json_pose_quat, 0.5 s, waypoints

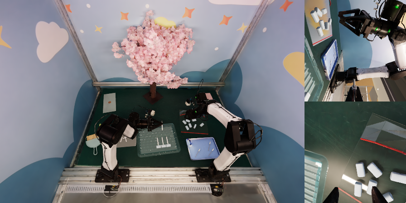R 367 -207 96, 23 32 -92, 34 -91 -23, 48. L 284 7 136, -1 -100 -1, 1 -1 100, 4. Camera -128 66 883, 63 0 -77, 0 -100 0
{"right": {"position": [0.367, -0.207, 0.096], "rotation": [0.142, -0.967, -0.157, -0.143], "gripper": 0.048}, "left": {"position": [0.284, 0.007, 0.136], "rotation": [0.705, 0.709, 0.002, -0.008], "gripper": 0.004}}

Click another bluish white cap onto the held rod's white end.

{"right": {"position": [0.382, -0.226, 0.056], "rotation": [0.010, -0.981, 0.195, 0.008]}, "left": {"gripper": 0.001}}
